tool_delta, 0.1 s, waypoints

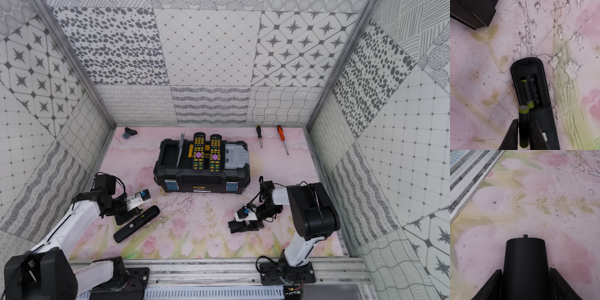R 83 881 273, -77 60 -23, -29 0 96, 50. L -341 824 302, 27 94 23, 48 7 -87, 9. Camera 896, 2 80 60, 100 -2 0

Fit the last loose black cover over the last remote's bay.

R500500499500499500481 L527509495509505482491
